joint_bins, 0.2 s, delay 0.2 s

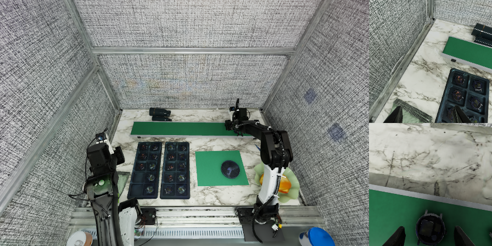R joints 4 120 82 -10 -3 -3, 542 -252 67, 67 10 -74, 15 -99 1, 52. L joints 20 37 51 -47 -2 -1, 220 393 267, 78 32 -54, 38 -93 0, 52. Camera -131 69 885, 64 -1 -77, -1 -100 1

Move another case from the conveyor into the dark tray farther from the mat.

128 133 128 133 128 128 143 128 128 128 128 128 128 144
